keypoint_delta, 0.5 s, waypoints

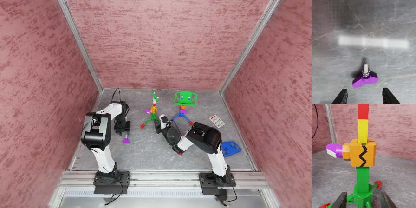R 31 741 470, -49 0 87, 87 0 49, 46. L -195 809 385, 7 97 -24, 99 -4 11, 46. Camera 863, 2 78 63, 100 -3 0

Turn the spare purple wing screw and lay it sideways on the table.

R500501500496500498504500502 L501515498505499500496500499
